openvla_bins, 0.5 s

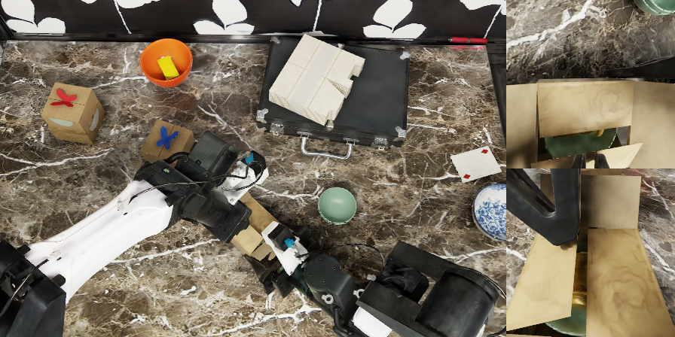R 25 140 938, -66 -44 61, 70 -65 28, 83. L -21 95 893, 46 32 83, 67 48 -56, 7. Camera 939, -2 -40 -92

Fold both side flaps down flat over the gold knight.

128 128 128 128 128 128 221 131 129 137 112 119 141 18
